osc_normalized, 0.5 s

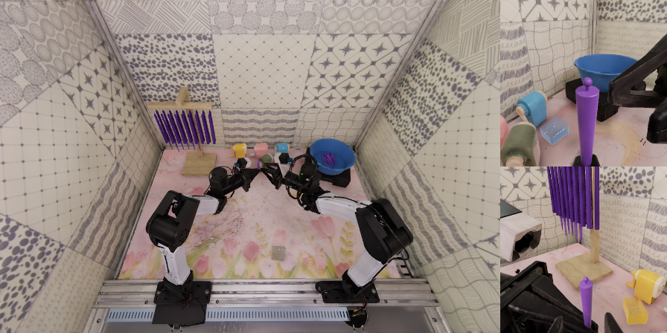R 401 -4 238, 54 84 -3, 84 -54 -2, 28. L 419 28 194, 54 -84 -1, -84 -54 1, 4. Camera -119 61 881, 63 0 -77, 0 -100 0

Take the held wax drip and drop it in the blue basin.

[0.100, 0.162, -0.060, -0.011, 0.004, 0.011, 0.40, 0.000, 0.000, -0.013, 0.002, 0.015, 0.008, 1.00]
